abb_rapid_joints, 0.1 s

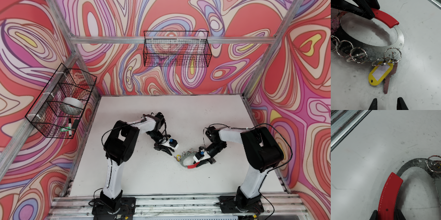R joints 18 106 53 -53 -49 -111, 187 -114 35, -39 67 -64, 86 50 -1, 18. L joints -29 120 80 -57 48 101, 255 24 47, -43 -61 -66, -81 58 -1, 21. Camera -118 59 880, 63 0 -77, -1 -100 0
T_ROB_R: MoveAbsJ [18.3,106.4,52.8,-53.2,-49.3,-110.6], vmax, fine, tool0;
T_ROB_R: g_MoveTo 18.3;
T_ROB_L: MoveAbsJ [-29.4,120.3,80.3,-56.9,48.1,101.1], vmax, fine, tool0;
T_ROB_L: g_MoveTo 21.3;

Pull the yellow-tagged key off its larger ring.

T_ROB_R: g_MoveTo 0.0;
T_ROB_L: MoveAbsJ [-30.8,123.1,83.3,-60.8,44.8,104.8], vmax, fine, tool0;
T_ROB_L: g_MoveTo 14.6;
